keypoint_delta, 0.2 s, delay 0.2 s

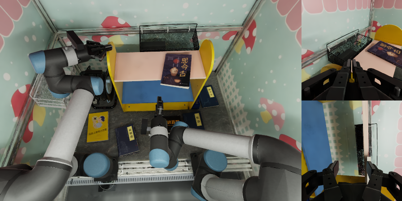R 48 692 361, 3 21 98, 8 -97 21, 54. L -191 519 560, 75 29 60, 62 1 -78, 4. Camera 1075, 1 88 48, 100 -1 0

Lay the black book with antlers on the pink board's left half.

R493516494460580441551565500 L499505501497502504503502496
